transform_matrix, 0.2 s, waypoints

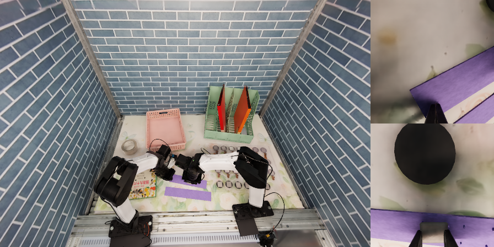R 184 -3 16, 4 11 -99, -30 -95 -12, 24. L 212 105 15, -11 -35 -93, -56 -75 35, 0. Camera -139 68 891, 66 -8 -75, -11 -99 1
right matrix: 0.954 -0.298 0.035 0.184 -0.300 -0.947 0.114 -0.003 0.000 -0.120 -0.993 0.016; gripper: 0.024
left matrix: 0.824 -0.556 -0.110 0.212 -0.555 -0.753 -0.353 0.105 0.113 0.352 -0.929 0.015; gripper: 0.000

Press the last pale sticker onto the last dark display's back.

right matrix: 0.957 -0.289 0.035 0.183 -0.291 -0.951 0.109 -0.004 0.002 -0.114 -0.993 0.023; gripper: 0.019
left matrix: 0.829 -0.547 -0.112 0.211 -0.551 -0.770 -0.320 0.110 0.089 0.327 -0.941 0.009
